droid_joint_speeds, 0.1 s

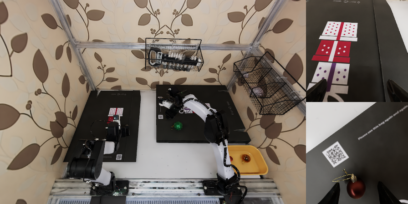R joints 28 132 116 -60 -8 -27, 438 -47 76, 16 24 -96, 82 -57 -1, 57. L joints -3 88 20 31 -4 -4, 355 295 45, 82 2 -58, 4 -100 2, 93. Camera -123 79 885, 64 -1 -77, -1 -100 1

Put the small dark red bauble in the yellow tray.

[0.00, -0.01, 0.00, 0.01, 0.01, 0.01, 0.50, 0.00, 0.00, 0.00, 0.00, 0.00, 0.00, 0.00]
